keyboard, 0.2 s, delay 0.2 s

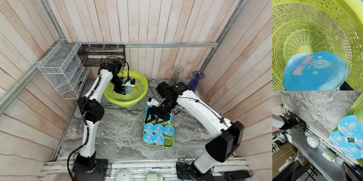R 87 574 248, -54 77 -34, 76 62 20, 81. L -87 618 507, 36 93 6, -1 7 -100, 51. Camera 799, 0 77 64, 100 0 0

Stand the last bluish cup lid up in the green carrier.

R> a2 r1 w5 k2 e3 z5 L> r15 s15 i1 x40
